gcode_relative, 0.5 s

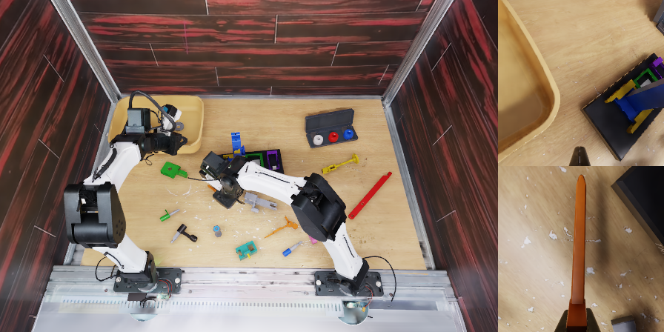R 259 71 53, 11 16 -98, 81 -58 -1, 11. L 422 219 154, 51 -54 -67, -47 -83 30, 0. Camera -137 -15 981, 49 2 -87, 2 -100 -1

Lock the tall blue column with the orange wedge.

T1 G91 G1 X-3.8 Y-1.6 Z2.9 A-0.1 B-0.3 C-20.7 S0.0
T2 G91 G1 X0.0 Y0.2 Z1.7 A0.0 B0.0 C0.2 S0.0
